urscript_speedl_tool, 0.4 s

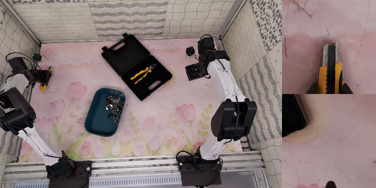R 251 786 424, -8 97 24, 95 1 30, 0. L -537 900 490, 7 82 57, 100 -3 -8, 31. Camera 924, 0 92 38, 100 0 0

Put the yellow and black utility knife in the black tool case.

speedl(in_tool([0.000, 0.000, 0.000, 0.00, 0.00, 0.00]), a=5) # right
rq_move(255) # right
speedl(in_tool([0.039, -0.003, -0.044, 0.01, 0.03, 0.01]), a=5) # left
rq_move(211) # left
